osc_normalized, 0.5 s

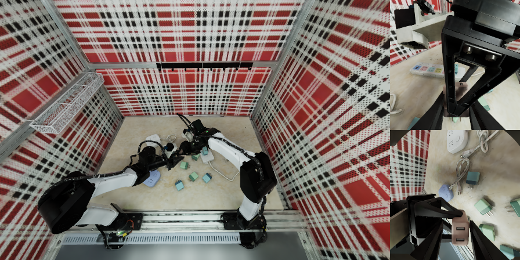R 299 5 165, -3 69 -72, 34 -68 -66, 49. L 294 15 157, 45 -85 -27, -88 -48 4, 39. Camera -53 -67 796, 64 0 -77, -1 -100 -1

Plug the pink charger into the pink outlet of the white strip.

[-0.004, -0.002, -0.002, 0.000, 0.000, 0.000, 0.03, -0.001, 0.000, -0.002, 0.003, 0.004, 0.001, 1.00]
